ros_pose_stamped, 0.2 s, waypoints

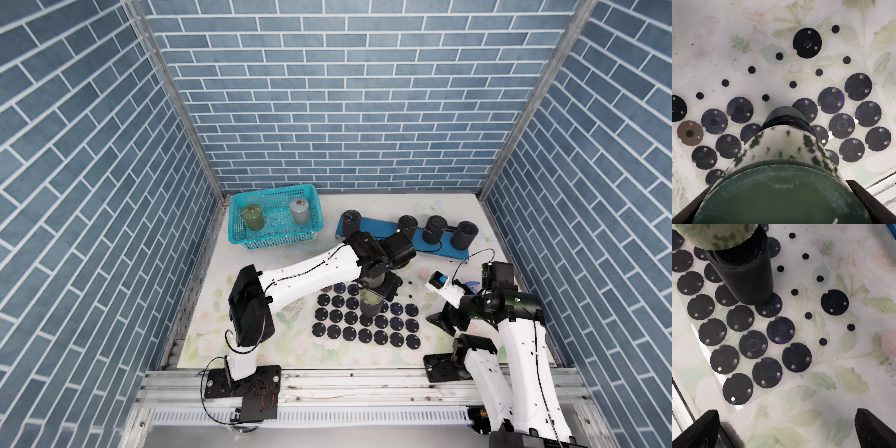R 129 -242 147, 38 46 -80, 78 -62 1, 85. L 192 -69 183, 24 -17 -96, -58 -82 0, 78. Camera -154 53 883, 63 -3 -78, -6 -100 -1
right_pose: {position: {x: 0.1291, y: -0.2417, z: 0.1471}, orientation: {x: -0.853, y: -0.414, z: -0.288, w: 0.131}}
right_gripper: {position: 0.0854}
left_pose: {position: {x: 0.1916, y: -0.0692, z: 0.1825}, orientation: {x: 0.943, y: -0.300, z: 0.141, w: 0.043}}
left_gripper: {position: 0.0777}

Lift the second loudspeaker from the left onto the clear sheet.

right_pose: {position: {x: 0.1274, y: -0.2392, z: 0.1484}, orientation: {x: -0.853, y: -0.414, z: -0.284, w: 0.140}}
right_gripper: {position: 0.0862}
left_pose: {position: {x: 0.1921, y: -0.0741, z: 0.1775}, orientation: {x: 0.943, y: -0.296, z: 0.149, w: 0.040}}
left_gripper: {position: 0.0663}
